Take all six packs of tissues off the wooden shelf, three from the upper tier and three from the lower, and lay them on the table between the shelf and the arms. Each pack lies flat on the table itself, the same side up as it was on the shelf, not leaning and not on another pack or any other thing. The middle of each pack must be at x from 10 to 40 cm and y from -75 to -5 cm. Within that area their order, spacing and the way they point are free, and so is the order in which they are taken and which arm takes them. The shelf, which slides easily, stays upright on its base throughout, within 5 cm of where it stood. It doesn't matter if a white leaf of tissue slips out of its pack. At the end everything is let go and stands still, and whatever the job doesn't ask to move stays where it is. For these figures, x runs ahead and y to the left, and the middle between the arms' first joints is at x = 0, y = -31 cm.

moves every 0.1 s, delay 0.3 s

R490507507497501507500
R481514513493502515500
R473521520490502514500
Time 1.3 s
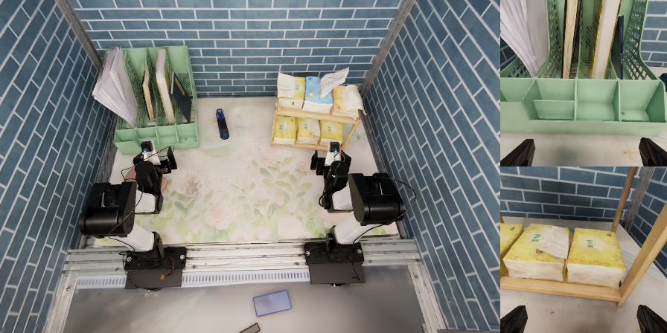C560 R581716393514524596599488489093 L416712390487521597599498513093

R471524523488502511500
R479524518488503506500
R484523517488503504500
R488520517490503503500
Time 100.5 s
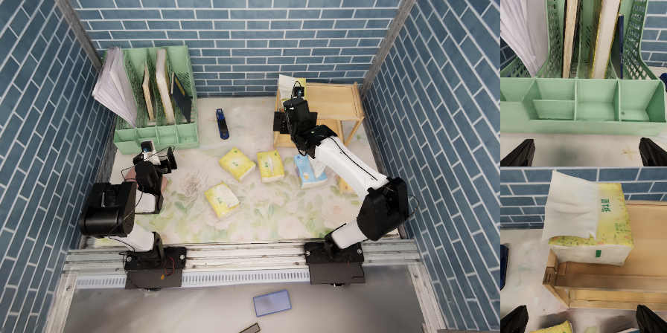C560 R541678406504554584600498496092 L417712390487521597599498513093

R505497509503502500500
R504496506
R504496506
R505497506
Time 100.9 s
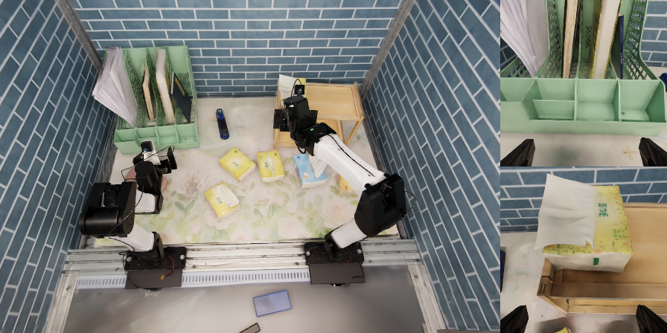C560 R541679408505553585600499495092 L417712390487521597599498513093

R505497506
R505498505
R503498503
R502499501
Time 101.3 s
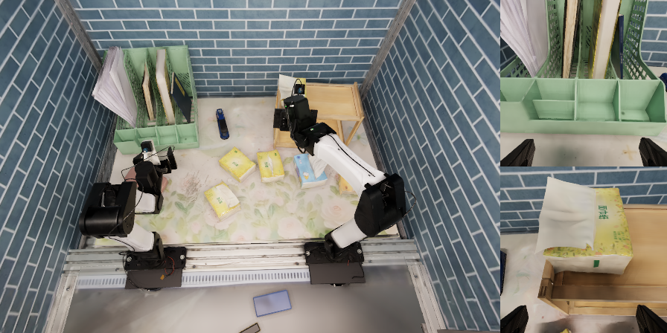C560 R542678409505552585600500494092 L417712390487521597599498513093

hold
hold
hold
hold
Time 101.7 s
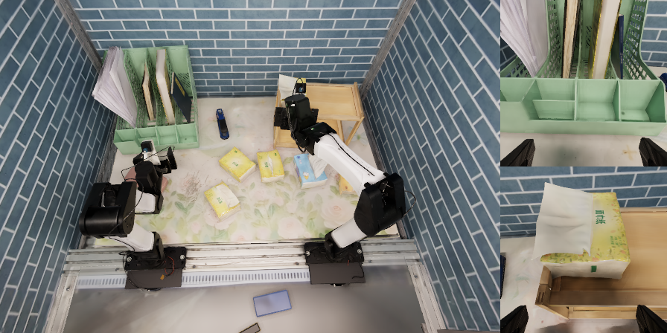C560 R542678410505551586600500494092 L417712390487521597599498513093

hold
hold
hold
R503503506499502499500
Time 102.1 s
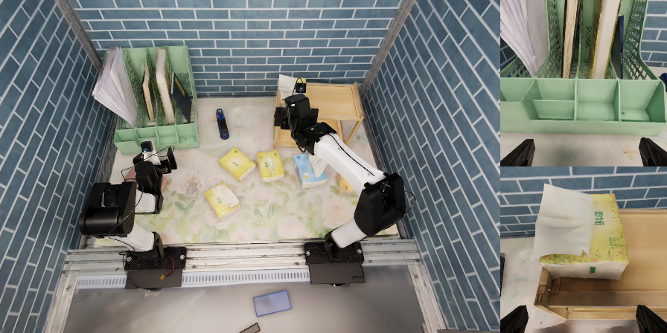C560 R542678410506551586600499493092 L417712390487521597599498513093

R505505512499504499500
R506505522499504500500
R505503526
R503499521
R500497518
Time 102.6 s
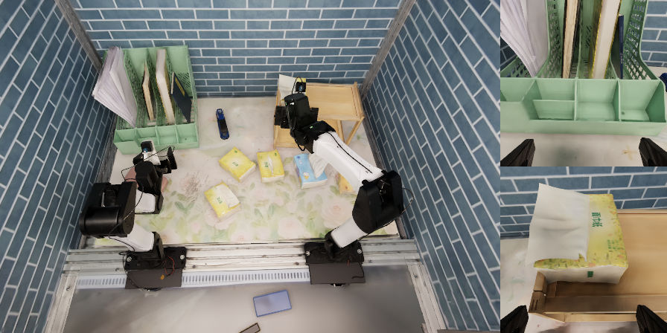C560 R543679413509552585600498491092 L417712390487521597599498513093

R498497516
R497498516501497501500
R499501514500496501500
R500503510500495501500
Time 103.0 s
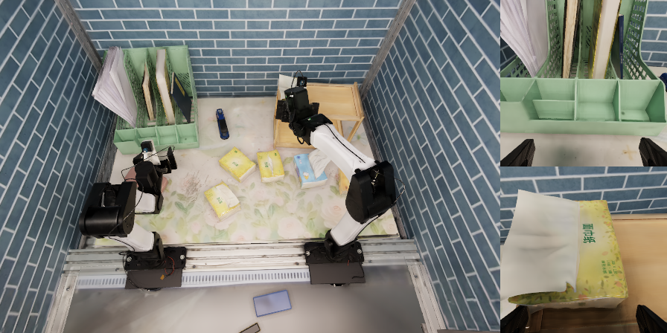C560 R545679420512552585599497487092 L417712390487521597599498513093

R500502509500495502500
R498500507501495502500
R497502507500494502500
R497503508500494502500
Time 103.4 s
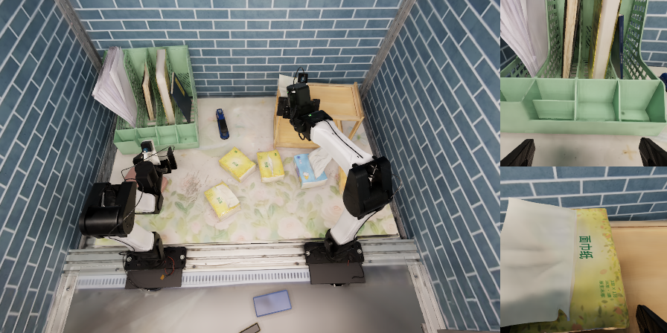C560 R547680423512551585599497488092 L417712390487521597599498513093

R498505508499494502500
R497504506500495501500
R496502503500496501500
R494501502500496501500
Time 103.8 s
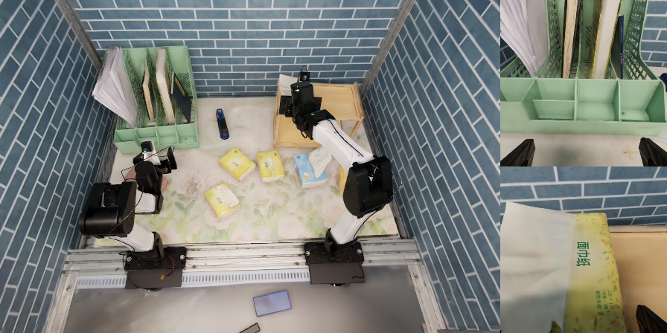C560 R548680425509551585600498491092 L417712390487521597599498513093

R495501501500497502500
R495501501500497502500
R496502501500497502500
R496502501
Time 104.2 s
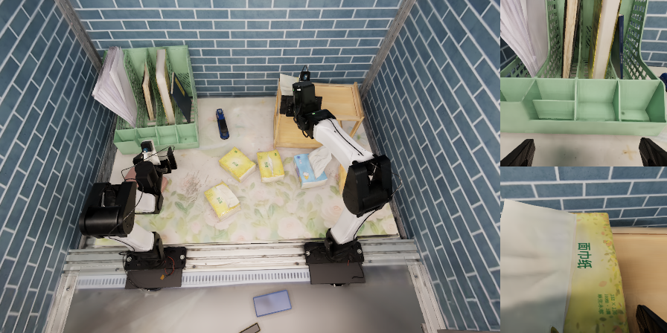C560 R548681426508551585600497493092 L417712390487521597599498513093

R497502500
R498503499
R499503499
R500503499
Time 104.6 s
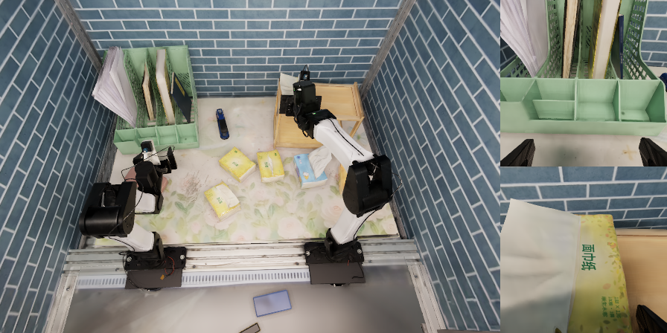C560 R547680426505551586600499495092 L417712390487521597599498513093

R500503499
R501503499
R501503499
R501503499
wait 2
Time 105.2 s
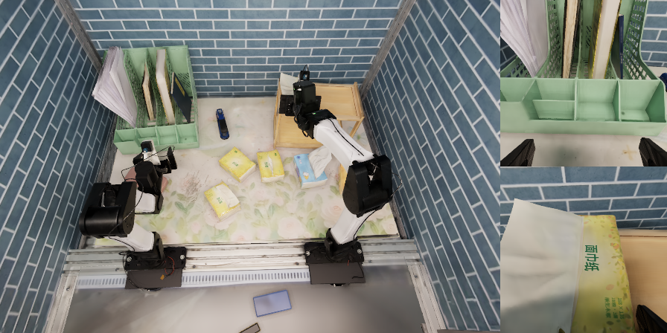C560 R547681426504551586600499496092 L417712390487521597599498513093

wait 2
R500500500500501500494
R500500500500501500494
R500500500500501500488
R500500500500501500488
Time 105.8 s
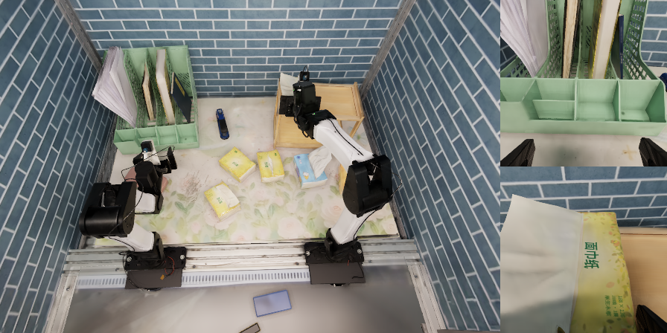C560 R547681426504551586600499496090 L417712390487521597599498513093

R500500500500501500488
R500500500500501500488
R501500500500501500488
R501500500500501500488
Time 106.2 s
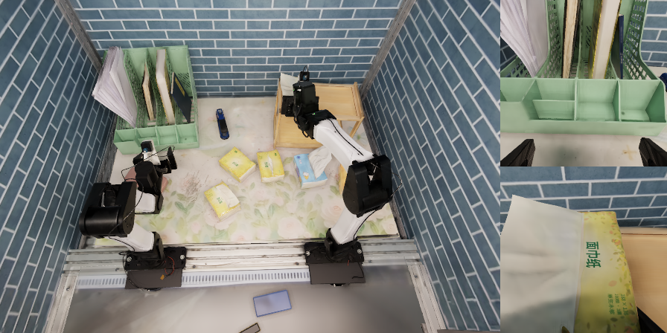C560 R547681426504551586600499496074 L417712390487521597599498513093

R501500500500501500488
R501500500500500500488
R501500500500500500488
R500500500500500500494
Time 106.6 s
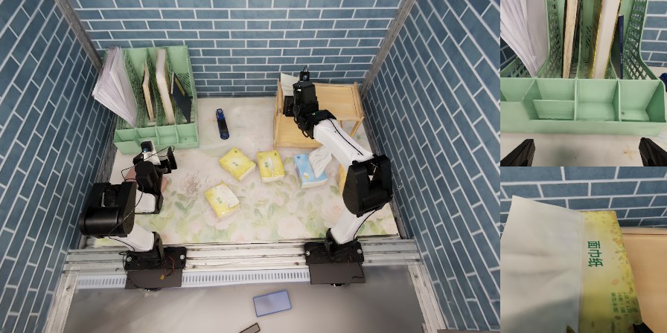C560 R547681426505551586600499495063 L417712390487521597599498513093

R499500500500500500494
R500484498500500500494
R500468496500500500504
R500468496
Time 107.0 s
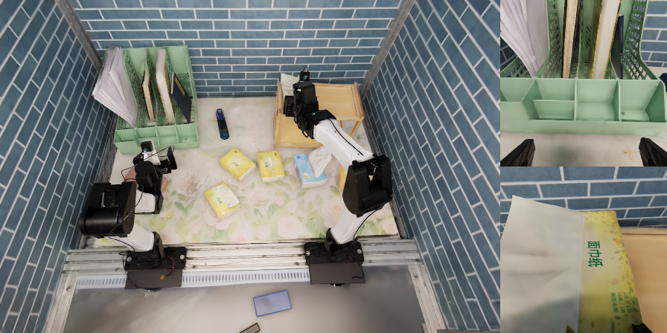C560 R548681426505551586600499495063 L417712390487521597599498513093

R500473498
R500486497
R500491497
R500489499
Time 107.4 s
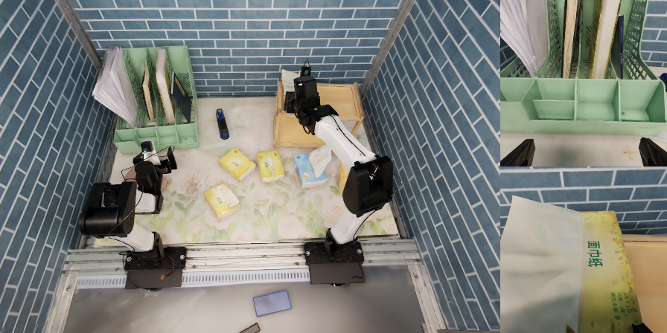C560 R548675426505552585600498495063 L417712390487521597599498513093

R499487500
R499487500
R499487500
R499489500
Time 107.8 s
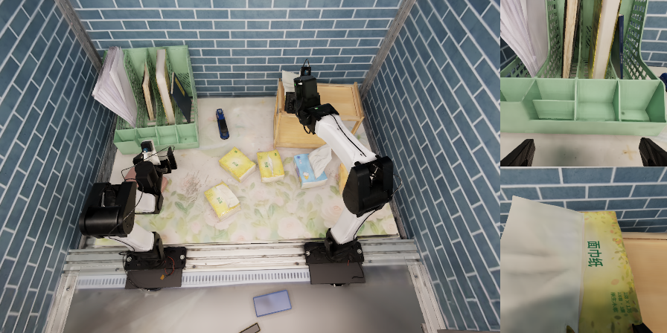C560 R548677425506554584600497495063 L417712390487521597599498513093

R500491499
R500493499
R500494499
R500494499
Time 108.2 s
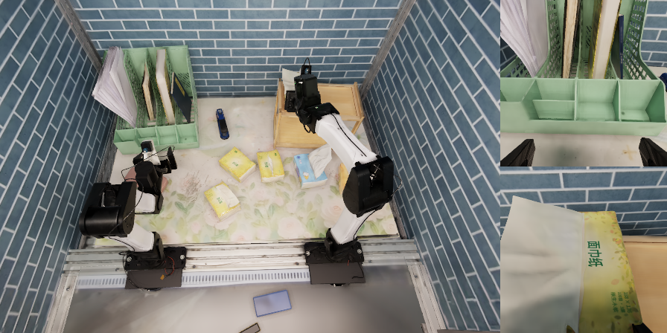C560 R548675426506553585600498494063 L417712390487521597599498513093

R500494499
R500496499
R499498500
hold
hold
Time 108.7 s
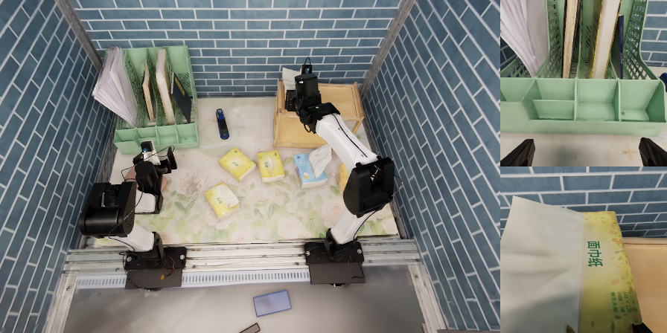C560 R548673425506552585600499494063 L417712390487521597599498513093

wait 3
R497500486500498500500
R495499471500497500500
R495500467500497500500
R495501462501496500500
R496506461500497499500
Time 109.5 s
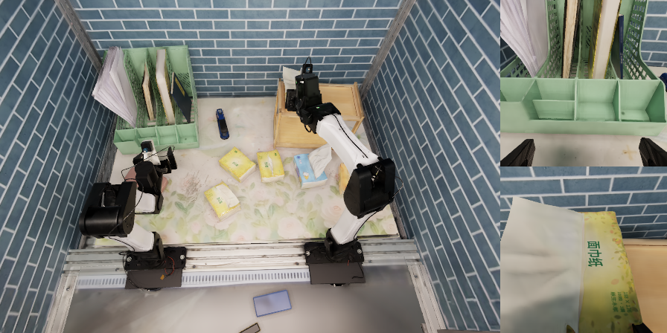C560 R548672423505551586600499495063 L417712390487521597599498513093

R496513456498496498500
R497512470498498498500
R498513469499498498500
R499517466498498498500
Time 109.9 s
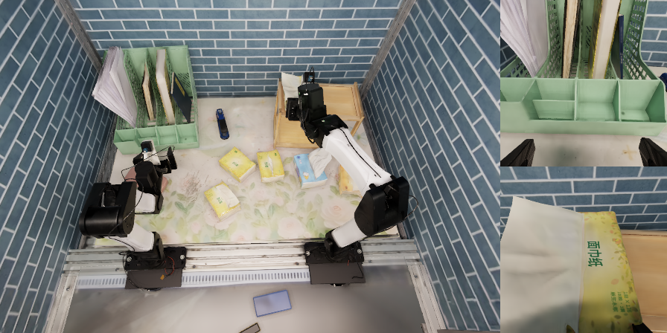C560 R546669409499548588600500501063 L417712390487521597599498513093

R497521457497497497500
R498515469498498498500
R499516469498498498500
R499523467497498497500
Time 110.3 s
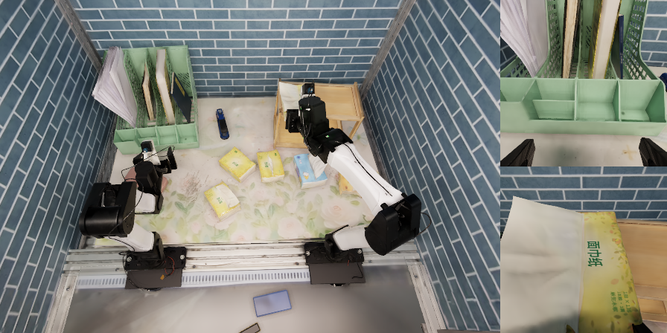C560 R544670398495547588600501506063 L417712390487521597599498513093

R496530459496497496500
R498524470496498497500
R499525472496499497500
R499530470496499496500
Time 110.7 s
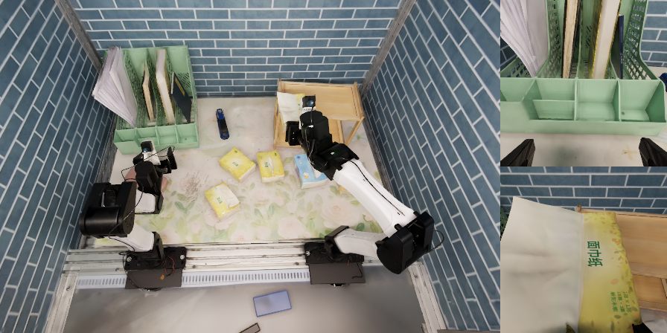C560 R542671387490545589599501511063 L417712390487521597599498513093

R496537462495498495500
R499531471495499495500
R501530475496500496500
R500535474496500495500
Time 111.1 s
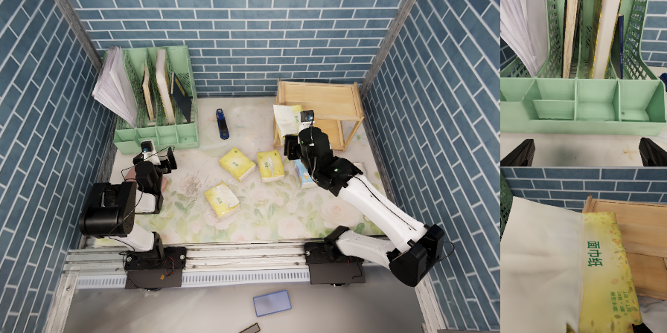C560 R539674376484545588599502517063 L417712390487521597599498513093

R496543466496499495500
R499535475496500495500
R502535479497501495500
R502538479497502495500
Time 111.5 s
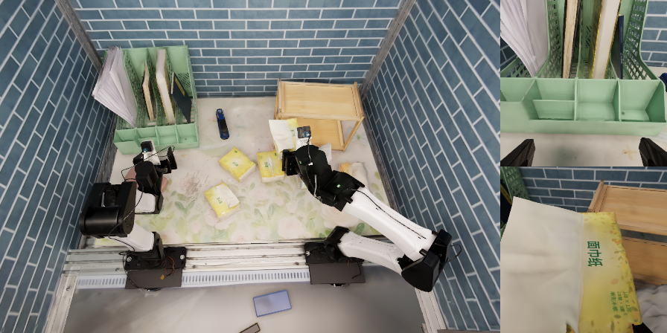C560 R536680366479545587598502522063 L417712390487521597599498513093

R499544472497500494500
R500535479498501495500
R503536482498503495500
R504539482499503495500
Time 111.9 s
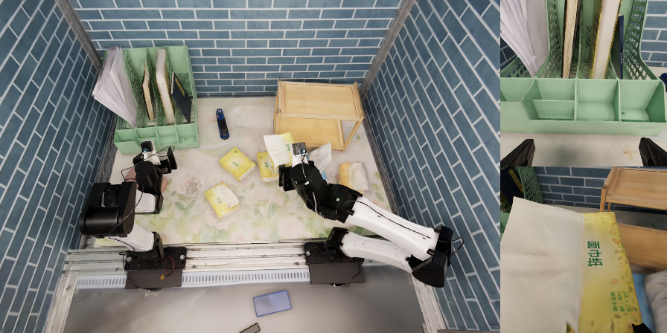C560 R533687358475547585596503527063 L417712390487521597599498513093

R502546477499502494500
R504537484499502494500
R505535487500504495500
R505539487501504495500
